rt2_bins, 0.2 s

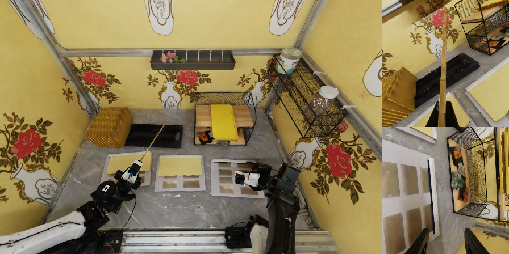R 240 -326 123, 78 30 -55, 60 -14 79, 43. L 259 144 163, 93 -33 -14, -36 -81 -46, 4. Camera -76 -70 799, 64 -1 -77, -3 -100 -1

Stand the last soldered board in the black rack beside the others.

0 128 128 128 128 128 128 128 143 143 128 117 140 138 255
